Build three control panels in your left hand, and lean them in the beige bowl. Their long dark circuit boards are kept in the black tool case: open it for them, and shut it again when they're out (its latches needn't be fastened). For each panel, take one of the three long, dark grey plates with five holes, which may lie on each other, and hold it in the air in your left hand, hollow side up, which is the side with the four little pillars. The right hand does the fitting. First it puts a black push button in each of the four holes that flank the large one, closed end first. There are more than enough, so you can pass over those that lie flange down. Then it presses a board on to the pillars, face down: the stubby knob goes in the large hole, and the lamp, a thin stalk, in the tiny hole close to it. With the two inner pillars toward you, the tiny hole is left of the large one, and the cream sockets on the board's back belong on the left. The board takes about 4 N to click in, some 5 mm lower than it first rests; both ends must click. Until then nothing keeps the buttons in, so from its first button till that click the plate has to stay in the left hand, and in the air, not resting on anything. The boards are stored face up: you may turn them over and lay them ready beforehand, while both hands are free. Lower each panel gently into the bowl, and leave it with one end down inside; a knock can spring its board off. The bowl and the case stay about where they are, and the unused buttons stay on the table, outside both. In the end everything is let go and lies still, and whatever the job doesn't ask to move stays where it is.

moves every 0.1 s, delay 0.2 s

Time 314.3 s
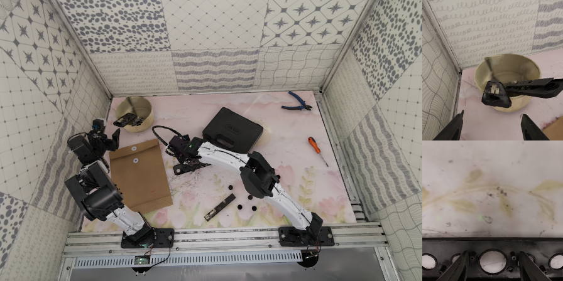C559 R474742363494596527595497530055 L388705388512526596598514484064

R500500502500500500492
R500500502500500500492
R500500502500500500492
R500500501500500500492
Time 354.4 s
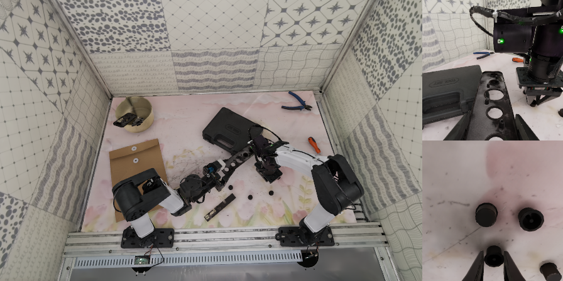C559 R554741345508600502556497417021 L513712346577507564564505423049

R501501498499500500495
R501501498499499500495
R500501498499499500506
R501501498
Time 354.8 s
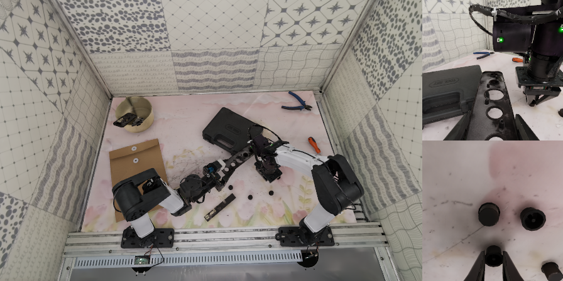C559 R554741345508600502556498417020 L513712346577507564564505423049

R502489495501500501500
R503478491502500503500
R499460485502500507500
R494446481501500511500
R480440477492500516500
R468439477484500518500
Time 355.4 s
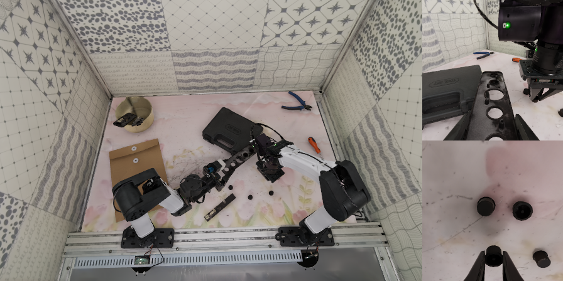C559 R555734343504600505556502417020 L513712346577507564564505423049

R459443480480500519500
R457447480478501518500
R454459482481502515500 L503499496500502499490
R452467485485503512500 L507499491500503500490
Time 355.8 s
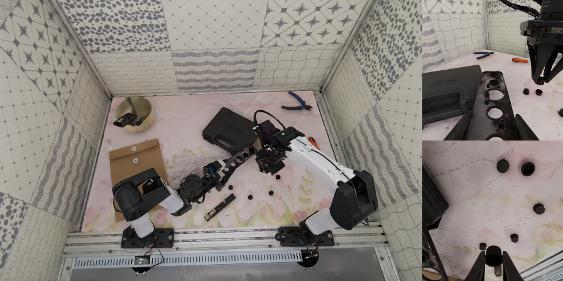C559 R545714342486599499556507417020 L513712346577507564564505423049

R451481486491502508500 L512500483500506500490
R450490488496501506500 L516500477500508500490
R465504492498500504500 L517501476500508500490
R477512498499500504500 L514501479500507500490
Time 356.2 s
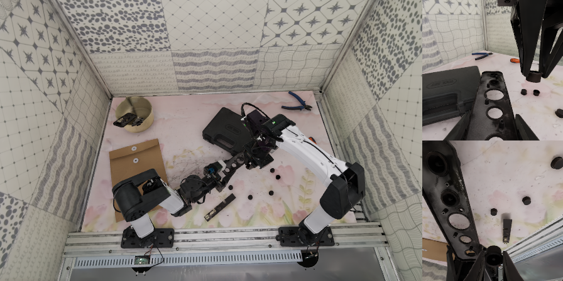C559 R530704340476596489556505417020 L515711344578507562562505422049

R491514502499501502500 L508502487500504500490
R499516501498501501500 L505502493
R501513499 L503503496
R501509500 L503503496
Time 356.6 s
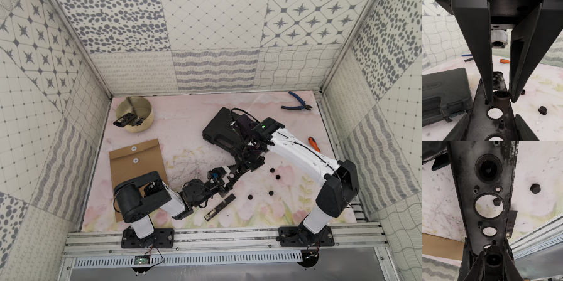C559 R523706338475596487558505419020 L518711338582506557557505418049

R499505500 L503504496
R499504500 L503504496
R499504500 L502504498
R499504499 L501504499
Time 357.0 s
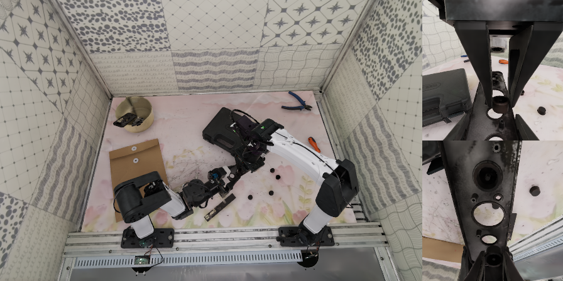C559 R524708338475596487558504418020 L519710338582506557556505418049

R499503499 L500504500
R499502499 L500504500
L500502500
hold
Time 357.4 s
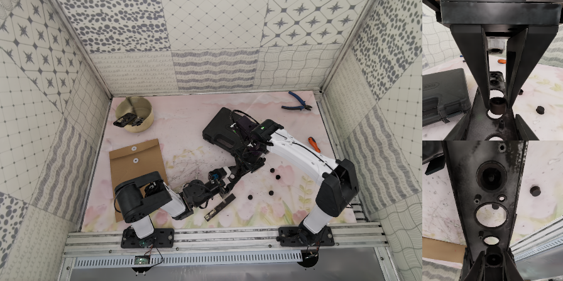C559 R524708338474596486557504418020 L519711337582506556556505417049

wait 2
R500503501499500499500
R499506502
R499507502499500498500
R500506502
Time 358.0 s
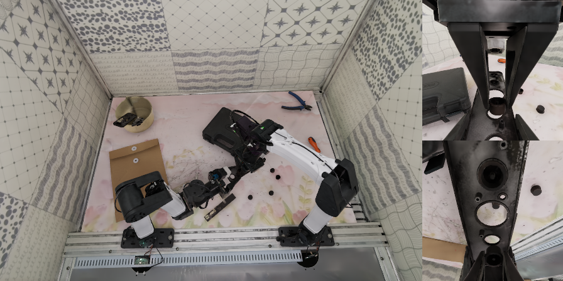C559 R523709338474596485557503418020 L519711337582507556556505417049

R500504501500500498500
R501502501
R501502501
hold
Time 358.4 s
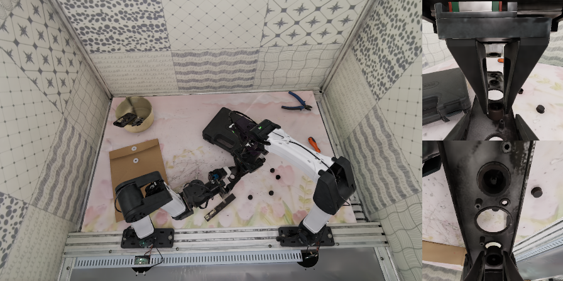C559 R523711339475596484557501418020 L519711337582507556556505417049

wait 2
R502501502501500498500
R503501503501500497500
R504501504502500497500
R505501505503500496500
R505500505503501497500 L500497500
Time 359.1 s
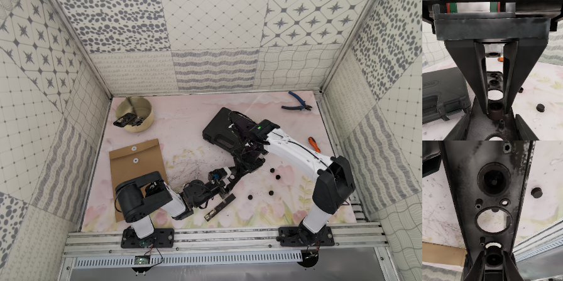C559 R523711339476596484557500418020 L519712337582508556556505417049

R503499504503500498500 L500497500
R501498502 L500498500
R500498501501500500500
hold
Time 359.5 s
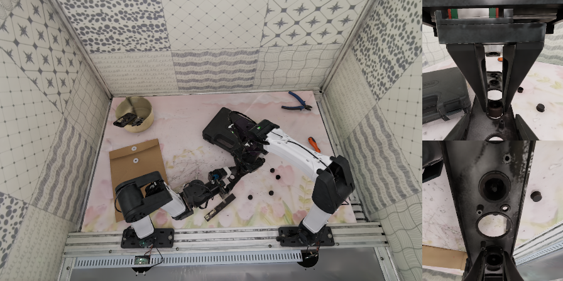C559 R524712339478596485557500418020 L519712337582507556556505417049

R500498501
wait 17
R500501500
R500501499499500500500
R499502499
R499503499
R499503499
R499503499
R499503500
R499503500
R499503500
R499503500
R499502499
R500503499
R500502499
R500502499
R500502499
R500502499
hold
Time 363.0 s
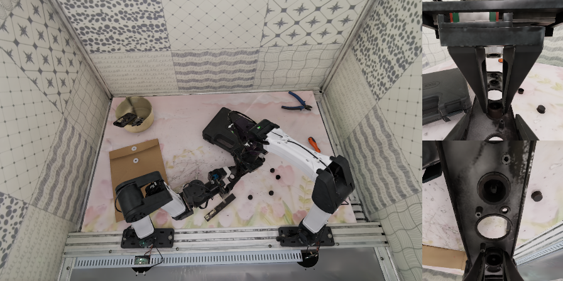C559 R524712339478596485557500418020 L519711338582506557556505418049

hold
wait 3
R501500499499500500514
R501500499499500500508
hold
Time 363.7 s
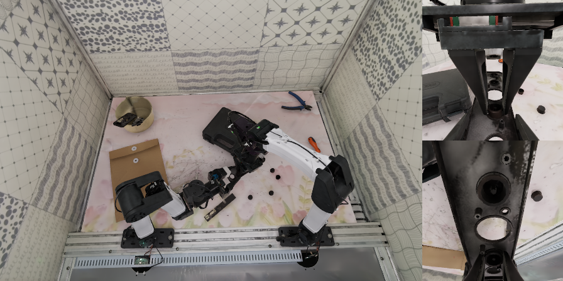C559 R523712339478596485557500418022 L519711338582506557556505418049

hold
hold
hold
hold
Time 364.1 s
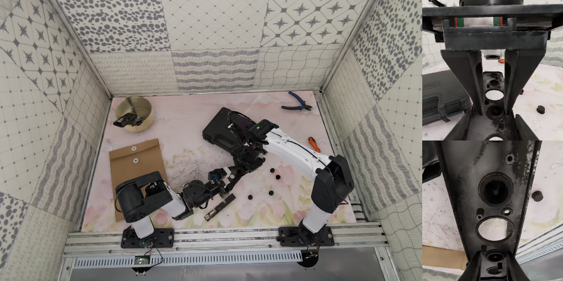C559 R523712340478596485557500418028 L519711337582506557556505418049

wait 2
R502485497503500503500
R505470494507499506500
R510464494507495505500 L497501505499499501490
R514460494506490504500 L495501509499497501490
R533474500503477500500 L489501517499495501490
R550486506502464497500 L484499524500492500490
R564503511502457495500 L484498524500492500490
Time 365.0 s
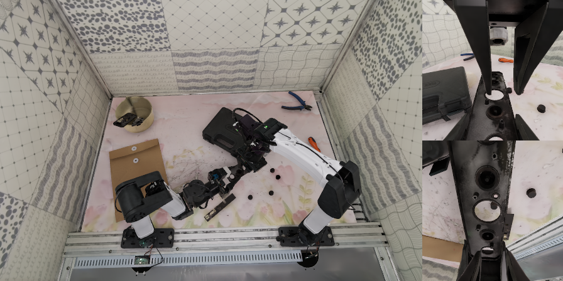C559 R526705338476596487561505421028 L518712338582507557557505418049

R567515514502453494500 L487497519500494499490
R561530515504453495508 L493497510500497499490
R556543514504454496508 L496497506
R550551512504456498500 L499497502
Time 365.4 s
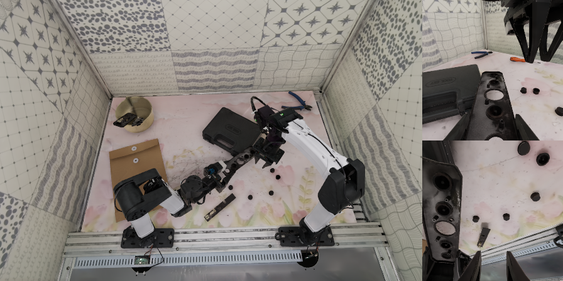C559 R545706344484597481582503443029 L514712345577508563563505423049

R545553516506458500500 L499497502
R536552515506467500500 L499497502
R530550513505474500500 L499497502
R517538508503485500500 L499497501
